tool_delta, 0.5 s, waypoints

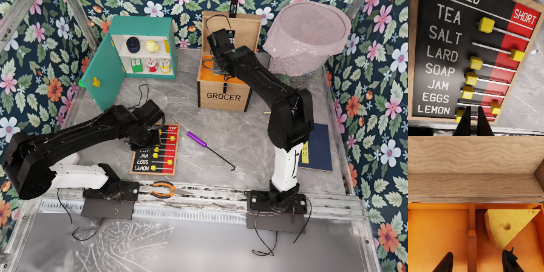R 94 681 651, 12 74 66, 99 -5 -13, 50. L -189 795 367, 12 98 13, 97 -15 20, 7. Camera 878, 0 89 46, 100 0 0

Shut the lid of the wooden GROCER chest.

R523501452501505501501 L559450484484527462501
